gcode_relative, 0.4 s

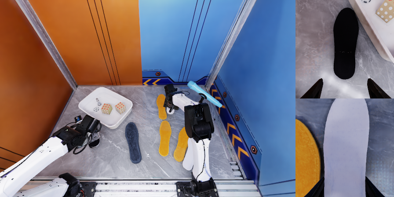R 514 -238 33, 43 -16 -89, -31 -95 2, 56. L 236 265 118, 44 26 -86, 51 -86 0, 76. Camera -61 -64 788, 65 0 -76, 0 -100 -1

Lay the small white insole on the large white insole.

T1 G91 G1 X0.6 Y0.9 Z0.6 A-0.1 B-0.2 C0.0 S15.4
T2 G91 G1 X0.0 Y0.0 Z0.0 A0.0 B0.0 C0.0 S76.2
